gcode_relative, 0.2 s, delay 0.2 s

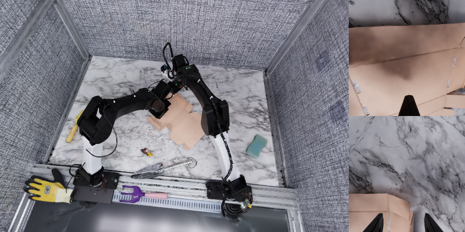R 506 2 71, 28 33 -90, 79 -61 2, 48. L 373 32 37, 28 -23 -93, 72 -60 36, 0. Camera -106 -50 915, 46 3 -89, 9 -100 2

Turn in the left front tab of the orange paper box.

T1 G91 G1 X0.0 Y-0.3 Z0.8 A0.0 B-0.3 C-0.1 S50.3
T2 G91 G1 X-0.4 Y0.2 Z-2.4
